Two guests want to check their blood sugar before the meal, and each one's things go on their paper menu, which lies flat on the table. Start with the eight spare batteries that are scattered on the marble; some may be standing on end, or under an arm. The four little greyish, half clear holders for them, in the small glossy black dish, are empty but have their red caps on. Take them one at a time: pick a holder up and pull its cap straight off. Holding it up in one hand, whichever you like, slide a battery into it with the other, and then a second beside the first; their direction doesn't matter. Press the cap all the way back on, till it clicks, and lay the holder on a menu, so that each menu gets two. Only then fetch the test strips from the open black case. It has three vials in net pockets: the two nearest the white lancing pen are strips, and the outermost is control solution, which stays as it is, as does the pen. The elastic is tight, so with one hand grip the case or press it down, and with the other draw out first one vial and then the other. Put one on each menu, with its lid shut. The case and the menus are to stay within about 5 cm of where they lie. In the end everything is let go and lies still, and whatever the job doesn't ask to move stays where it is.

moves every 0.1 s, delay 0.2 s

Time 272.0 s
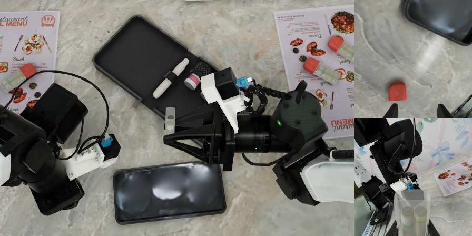C569 R497668309400501501502542591025 L452699290498599487544489411041

R500502500 L489496516507508510500
L495494516507505506500
L498495515507504504500
L499495515506503503500
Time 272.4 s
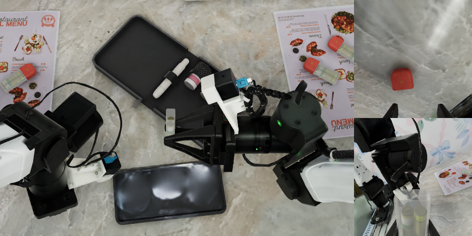C569 R497668309400501501502543590025 L448701289485598487538493408041

L500495515506503503500
L500496512505502502500
L500498508503501502500
L500500504
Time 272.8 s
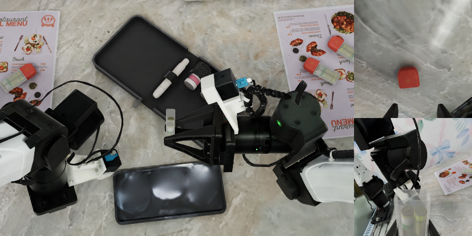C569 R497668309400502501502544590025 L448699292483598490536497407041

L501500502
hold
hold
hold
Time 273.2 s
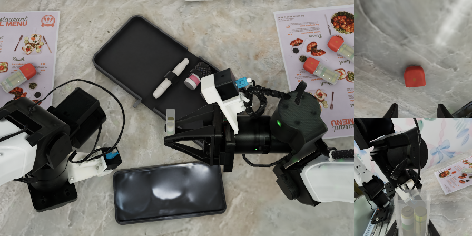C569 R497668309400501501502543590025 L447699293481598492535499406041

hold
L501501501501499499500
L502502502501497499500
L502506504501494499500
L502509505500491499500
L502514505500489500500
L501516505500489500500
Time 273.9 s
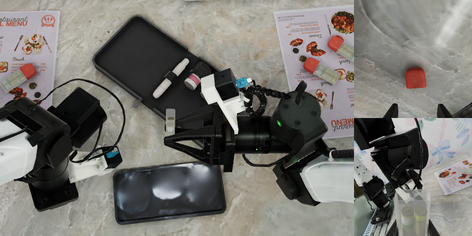C569 R497668309400501501502543590025 L448700293481598492537499407041

L500519503501490499500
L497521501501492499500
L495523497500494499500
L495523497500496499500
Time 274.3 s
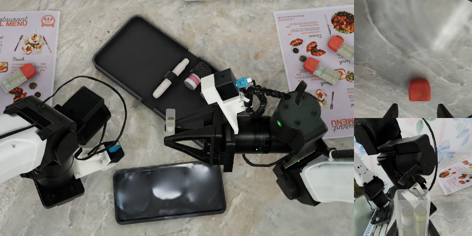C569 R497668309400501501502543590025 L448705295481598491543500410041

L496519498500496499500
L497515498500497499500
L498510499500497499500
L497507498
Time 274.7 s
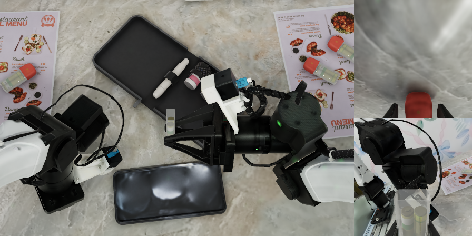C569 R497668309400501501502543590025 L447710294482598491545500411041

L497505498
L496505497499497500500
L496504496498497500500
L496504496498497500500
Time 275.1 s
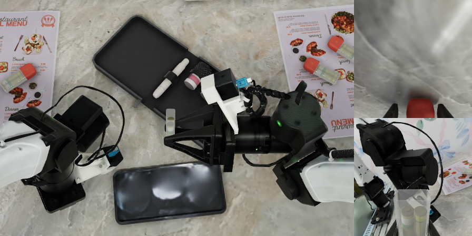C569 R497668309400501501502543590025 L448711295482598492545501411041

L496504496
L498503497
L500501498
hold
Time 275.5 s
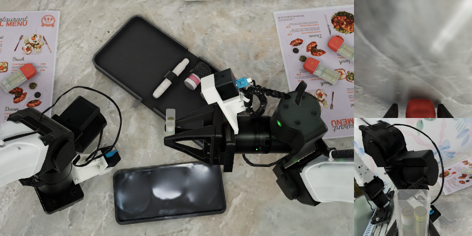C569 R497668309400501501502543590025 L446712294482598490547500412041

hold
hold
hold
L500500500500501500460
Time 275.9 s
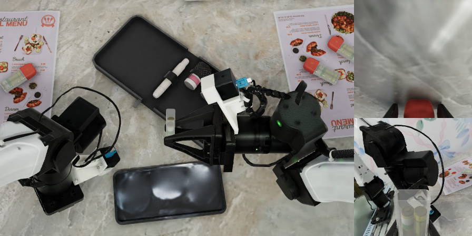C569 R497668309400501501502543590025 L446712293483598490547499412041

L500500500500501500460
L500500500500501500473
L500500500500501500473
L500500501500501500473
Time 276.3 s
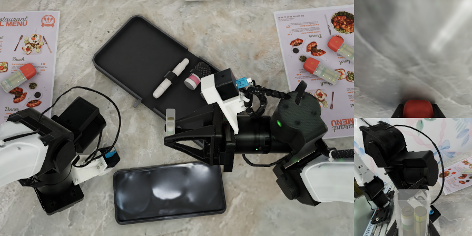C569 R497668309400501501502543590025 L446712293483598490547499412028

L500493500
L500486500
L505468504500498494490
L512452508501495488490
L525439516501489475490
L534435517499486465490
L542435517496486456490
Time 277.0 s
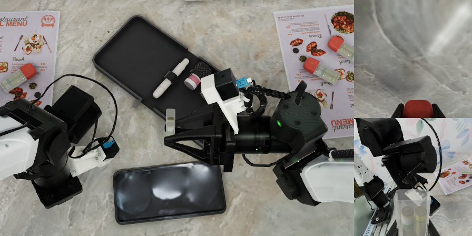C569 R497668309400501501502543590025 L450701298494600493552497415028

L549435518496487449490
L556432519496491445490
L560428522498495443490
L563422526500499441490
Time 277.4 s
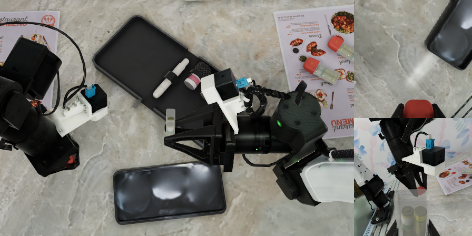C569 R497668309400501501502543590025 L460684306538592494560471425028

L564419529502502441490
L562420530502506443490
L559420530504509446490
L554431525505510455490
